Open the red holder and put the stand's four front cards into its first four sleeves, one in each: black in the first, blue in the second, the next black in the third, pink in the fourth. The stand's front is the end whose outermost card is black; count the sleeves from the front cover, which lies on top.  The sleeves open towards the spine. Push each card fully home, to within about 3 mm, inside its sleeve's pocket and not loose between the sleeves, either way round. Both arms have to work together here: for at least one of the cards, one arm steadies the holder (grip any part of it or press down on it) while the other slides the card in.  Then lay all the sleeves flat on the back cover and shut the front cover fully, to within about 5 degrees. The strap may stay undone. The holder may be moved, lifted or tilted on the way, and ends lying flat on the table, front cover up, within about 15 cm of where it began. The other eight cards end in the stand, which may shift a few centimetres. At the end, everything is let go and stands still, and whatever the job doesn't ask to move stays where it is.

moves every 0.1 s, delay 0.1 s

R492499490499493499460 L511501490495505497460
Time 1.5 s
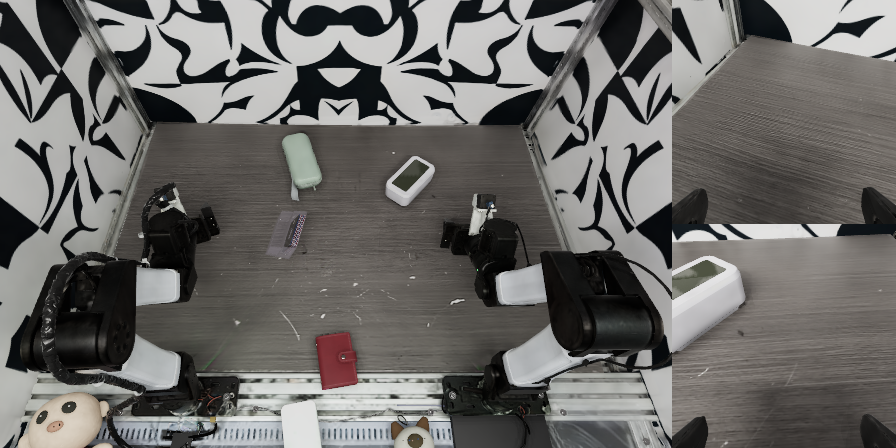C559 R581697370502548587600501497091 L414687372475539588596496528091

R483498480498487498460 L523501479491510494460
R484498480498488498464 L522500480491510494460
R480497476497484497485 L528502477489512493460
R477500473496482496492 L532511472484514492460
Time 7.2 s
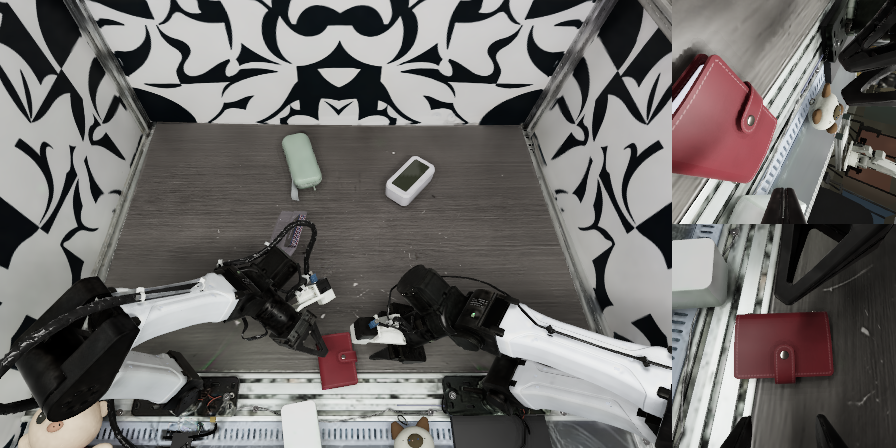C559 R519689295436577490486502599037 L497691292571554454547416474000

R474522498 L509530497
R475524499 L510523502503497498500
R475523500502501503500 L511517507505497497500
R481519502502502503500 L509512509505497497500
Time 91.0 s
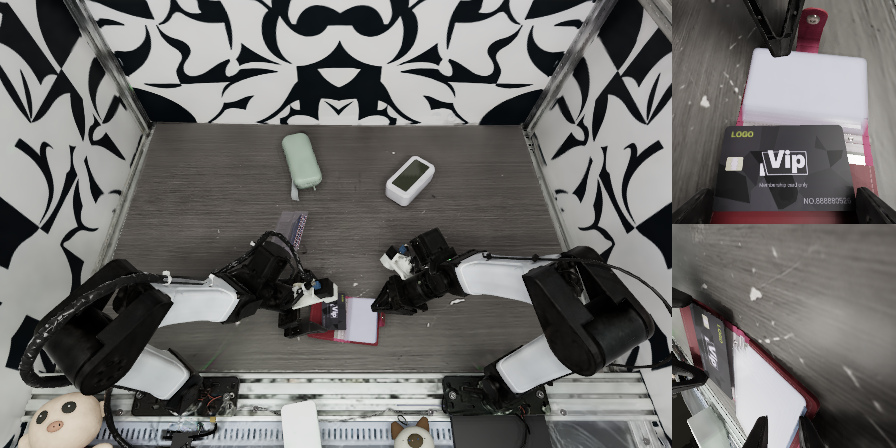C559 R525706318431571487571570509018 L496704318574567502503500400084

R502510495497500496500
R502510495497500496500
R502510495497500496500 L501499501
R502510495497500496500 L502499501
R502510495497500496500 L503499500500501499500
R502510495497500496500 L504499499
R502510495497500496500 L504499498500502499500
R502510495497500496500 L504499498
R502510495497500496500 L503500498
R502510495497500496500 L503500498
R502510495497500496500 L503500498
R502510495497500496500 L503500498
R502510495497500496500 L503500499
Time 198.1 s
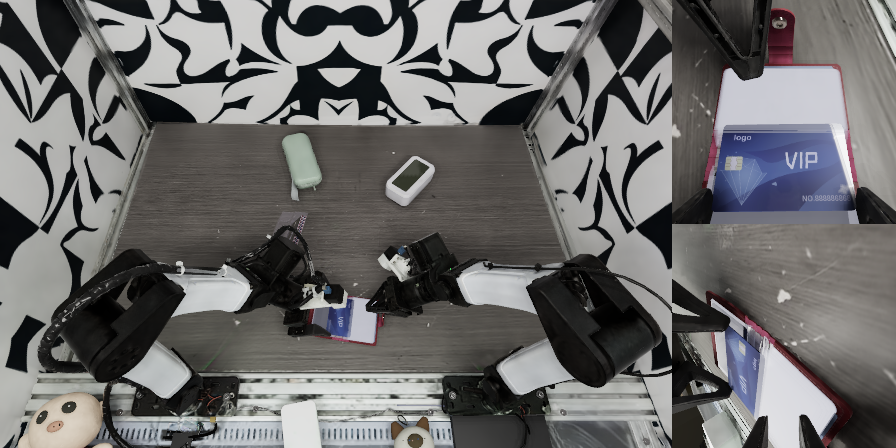C559 R522704318426567491566575507018 L500704315572569491486501401085

R511521494495504490500 L514501501
R512521494494504490500 L515501500
R512521494494503490500 L517501501
R512521494494503490500 L518501501
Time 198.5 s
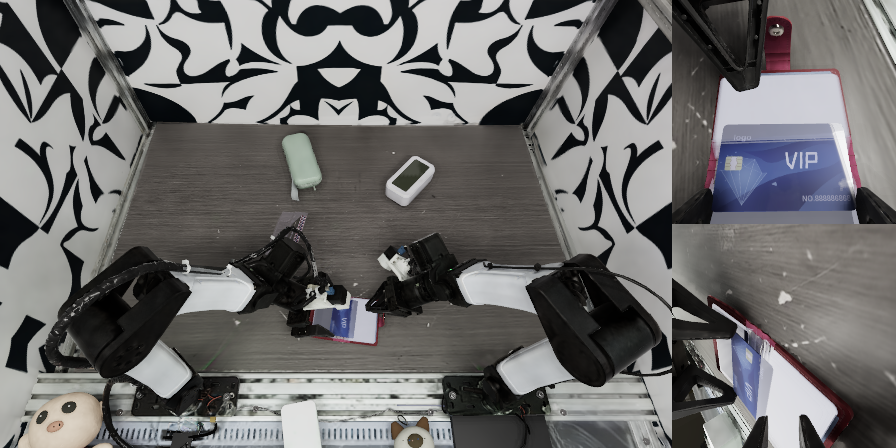C559 R522704318426566491566575507018 L502705315572569490485501401084

R512521494494503490500 L515500502
R512521493494503490500 L514500503
R512521493494503490500 L514500504
R512521493494503490500 L516500504
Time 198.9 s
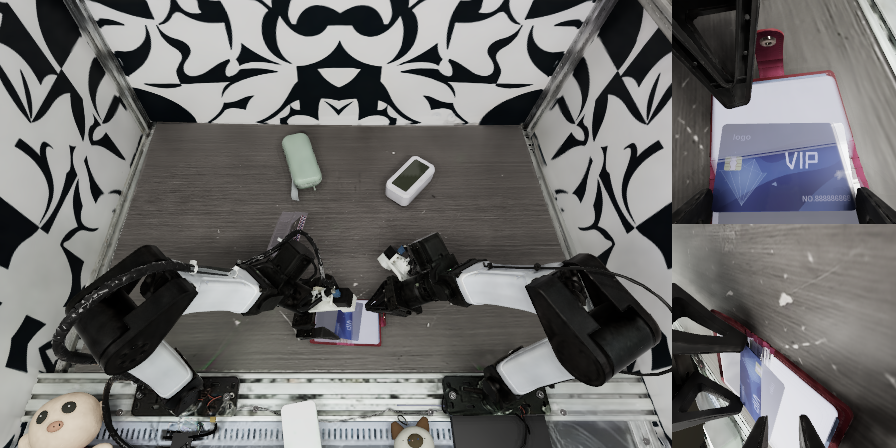C559 R521704318426566491566575507018 L504705314572569489484501401084

R512521493494503490500 L516500505
R512521492494503490500 L513500506
R513521492494503490500 L511500506
R513521492494503490500 L511500507
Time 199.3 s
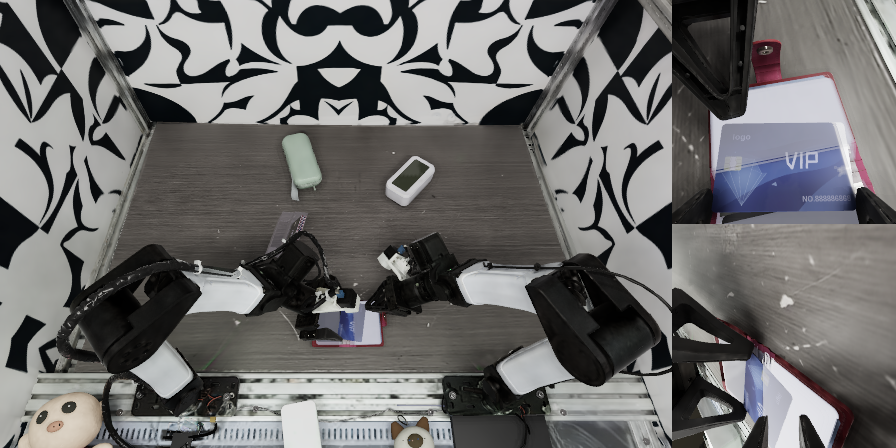C559 R521704318426566492566575507018 L506705313572569488485499401084

R513521492493503490500 L511500507
R513521492493503490500 L511500507
R513521492493503490500 L511500507
R512521492494503490500 L510500507
R512521492493503490500 L510500507
R513521492494503490500 L508500508
R513521492493503490500 L506500509501500500500
R513521492493503490500 L504500509
R513521492494503490500 L501500510
R512521492493503490500 L499500510
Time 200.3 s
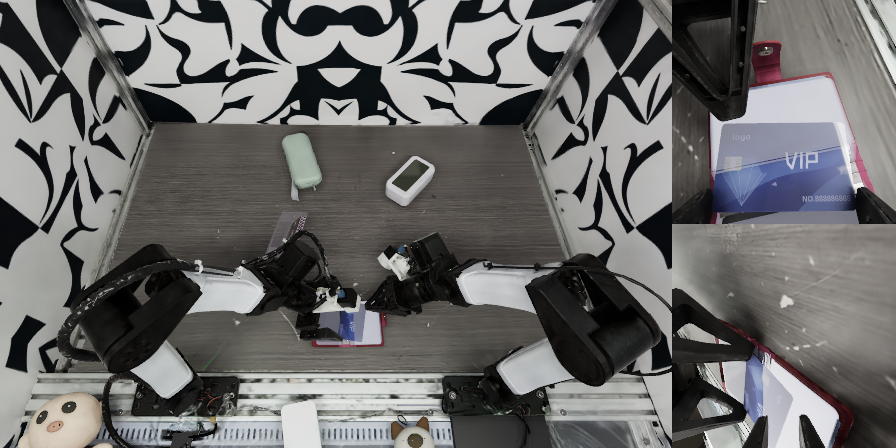C559 R521704318426566492566575507018 L506705313572569488484499401084

R513521492493503490500 L498500510
R513521492493503490500 L498500509
R513521492493503490500 L498500509
R513521491493503490500 L499500508
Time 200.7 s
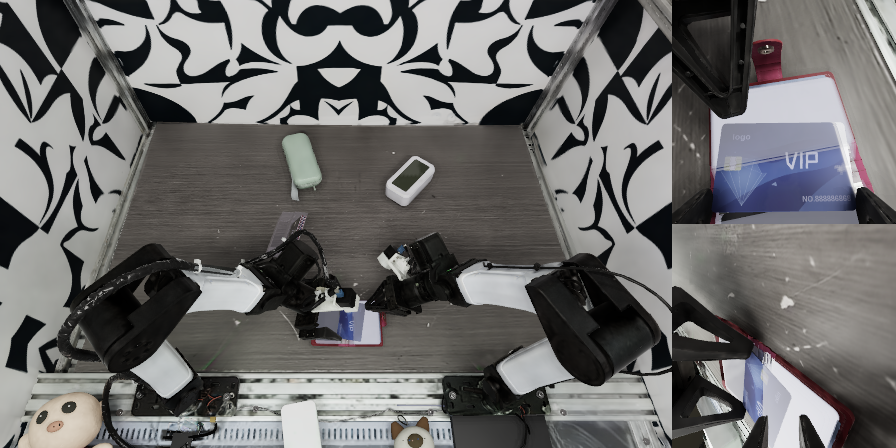C559 R521704319425566492566575507018 L505705313572569488484500401084

R513521491493503490500 L499500508
R513521491493503490500 L499500508
R513521491493503490500 L500500508
R513521491493503490500 L501500507
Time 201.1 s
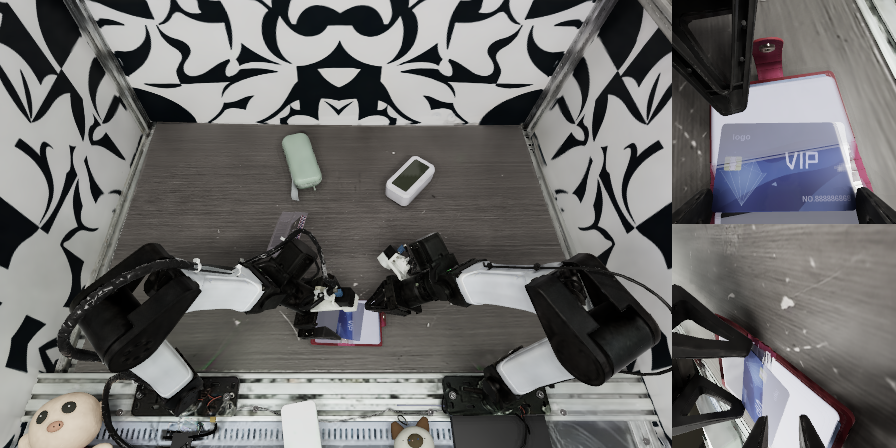C559 R521704319425566492566575507018 L505705314572569487483499401084

R513522491493503490500 L501500506
R513522491493503490500 L501500506
R513522491493503490500 L501500505
R513522491493503490500 L501500505
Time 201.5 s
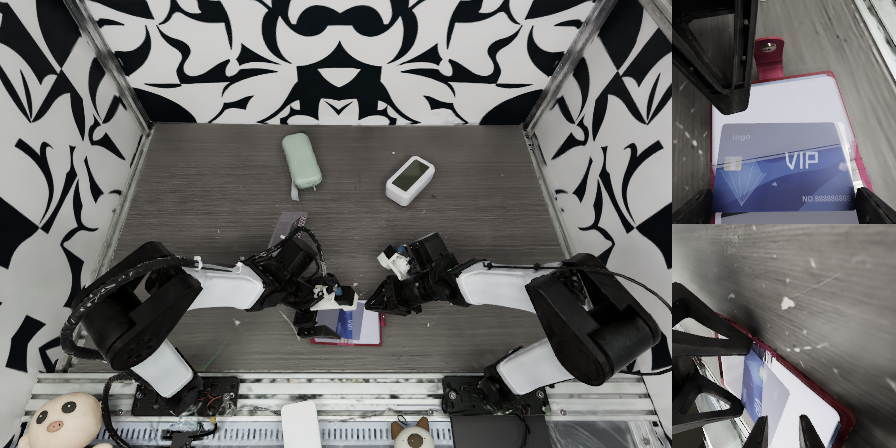C559 R521704319425566492566575507018 L505705314572568486483498402084

R513522491493503490500 L501500505
R513521491493503490500 L501500505
R513521491493503490500 L501500505
R513521491493503490500 L501500505
R513522491493503490500 L501500505
R513522491493503490500 L501499503502496501500
R513522491493503489500 L501499502502493502500
R513521491493503489500 L501498500501491502500
R513522491493503489500 L500498499502489503500
R513522491493503489500 L499498499502488503500
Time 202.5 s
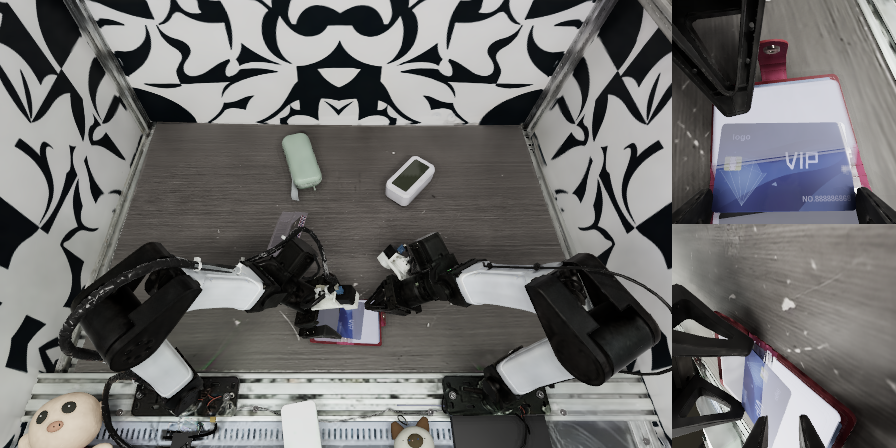C559 R521704319425566492566575508018 L505705314571569488486497401084

R513522490493503490500 L498498497502489503500
R513522490493503489500 L498498498502491502500
R513522490493503489500 L497498498501494501500
R514522490493503489500 L497499498501496501500
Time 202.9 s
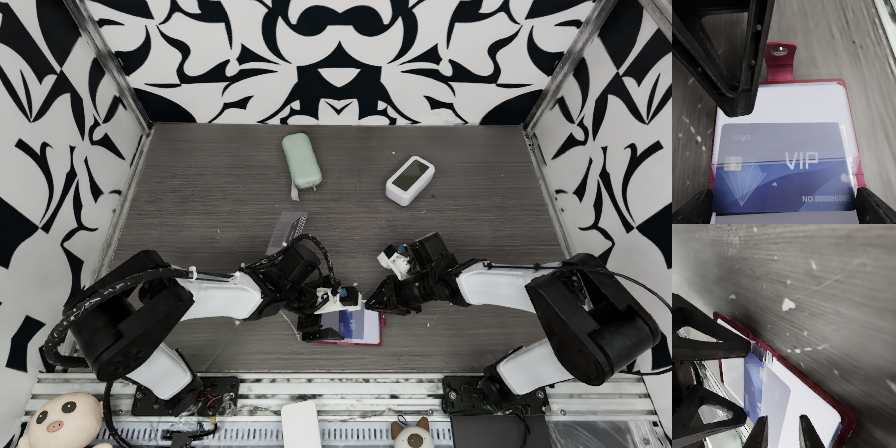C559 R521704319425566492566575508018 L506705314570571495494498400084

R514522490493503489500 L497499498501497500500
R514522490493503489500 L497499498502497500500
R513522490493503489500 L497499498502497500500
R513522490493503489500 L497499499
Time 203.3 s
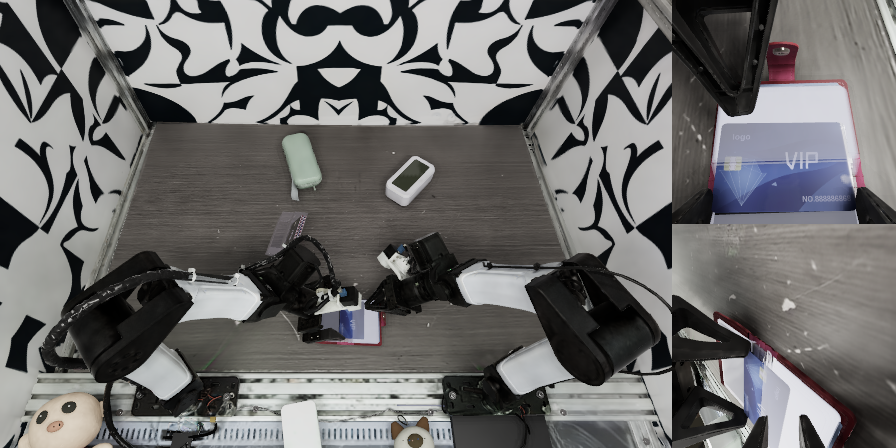C559 R521704319425566492566575508018 L506705314570571497496499400084

R514522490492503489500 L498499499
R514522490492503490500 L499499498
R513522490492503490500 L500499498
R513522490492503490500 L500499498
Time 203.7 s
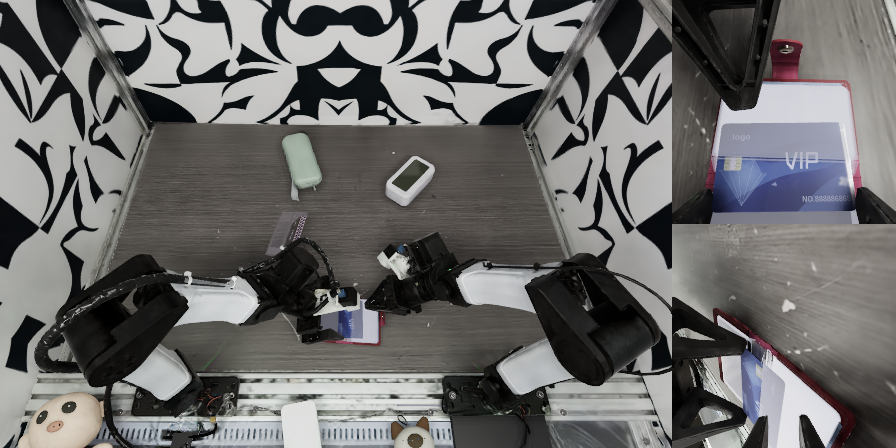C559 R521704319425566493566575508018 L505705314570572499498500400084

R513522489492503489500 L501499498
R514522489492503489500 L501499498
R514522490492503489500
R514522490492503489500 L502500499500502500500
R514522490492503489500 L504500500
R514522490492503489500 L506500500500503500500
R514522490492503489500 L508500501500504500500
R514522490492503489500 L511500502500504500500
R514522490492503489500 L513500502500504500500
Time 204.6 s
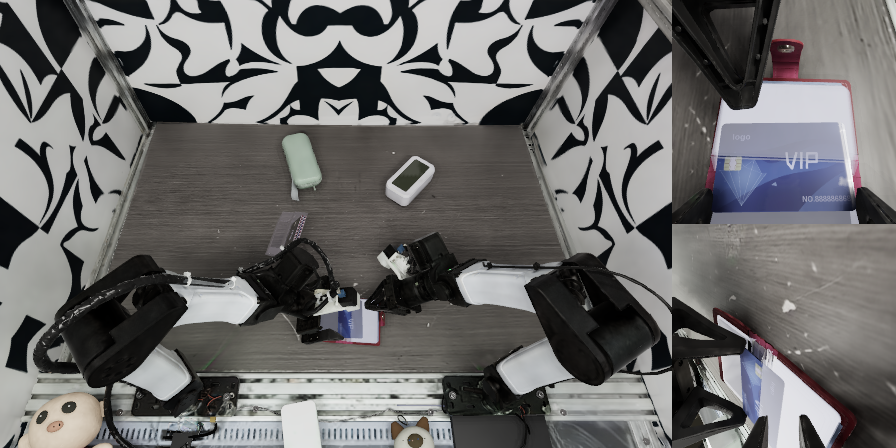C559 R521704319425566493566575508018 L505705314570572498498500400084

R514522490492503489500 L514499502
R514521490492503490500 L515499502
R514521490492503489500 L514499502
R513521490492503489500 L512499502
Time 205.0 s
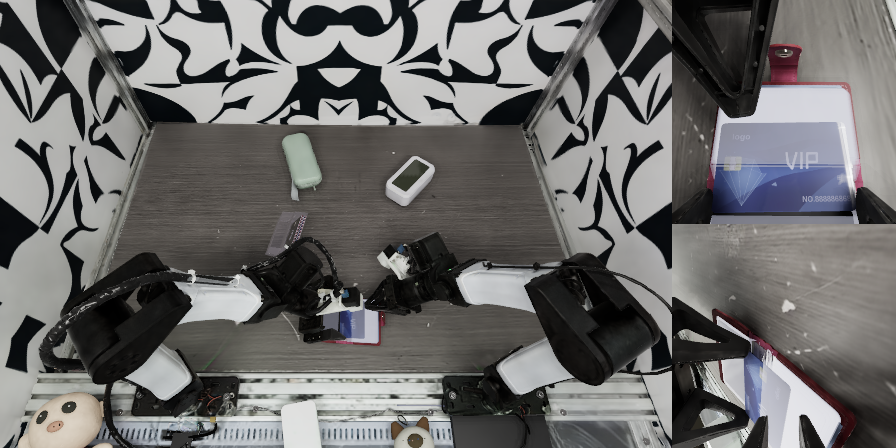C559 R521704319425566493566575508018 L506705314569573497496500400084

R513521489492503490500 L511499502
R514521490492503490500 L510499502
R514521490492503489500 L510498502
R514521490492503489500 L510499502
R513521489492503489500 L508498502
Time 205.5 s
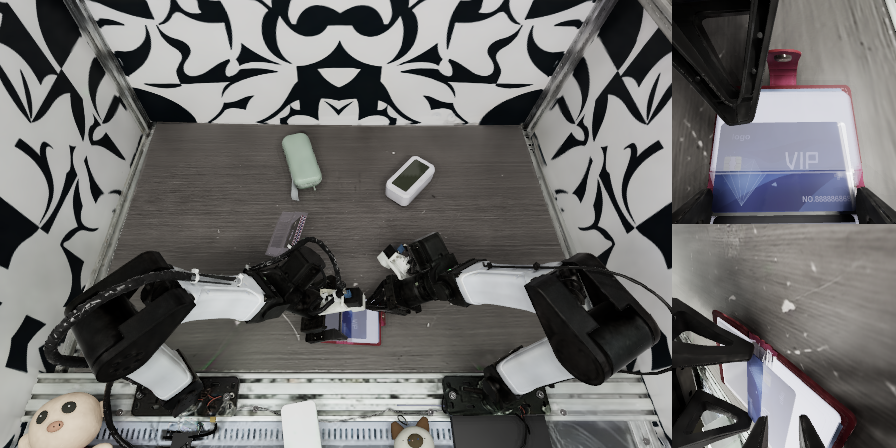C559 R521704319425566493566575508018 L508705314569573497495500400084

R514521489492503490500 L505498502
R513521489492503490500 L502498501
R514521489492503490500 L502498501
R514521489492503490500 L501498501
R514521489492503490500 L501498501
R513521489492503490500 L501498501
R513521489492503490500 L501498501
R514521489492503490500 L501498501
R514521489492503490500 L501498501
R514521489492503490500 L502498500
R513522489492503490500 L502499500
R513521489492503490500 L501499500
R514522489492503490500
R511514489493498493511
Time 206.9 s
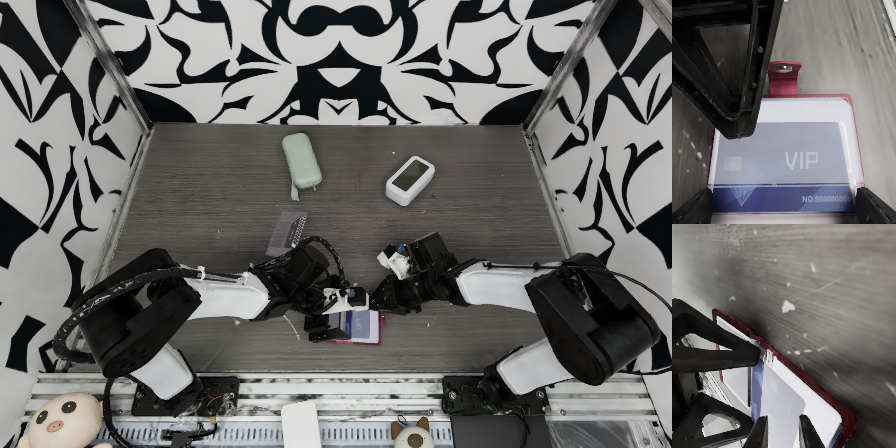C559 R521704319425566493566575508018 L509705314569572496494500400084

R509507488493493497511
R507501487494488500507 L500500500
R505497486494485503500
R512491489494489508500 L501498499500501499500
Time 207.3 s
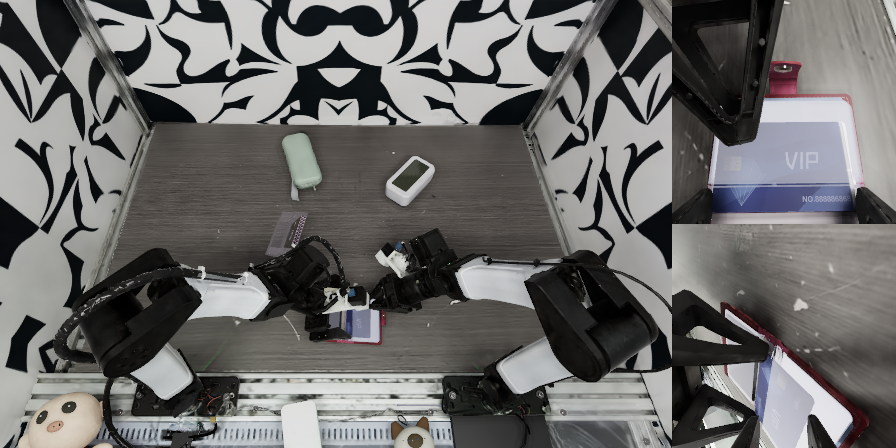C559 R521703319425565487563576514028 L510705314570571497495500400084

R518487491493493512500 L503497499500501498500
R516489492493496511500 L501499498
R510487495492498513500 L499498496499502495500
R505486498492499515500 L497498495498502492500
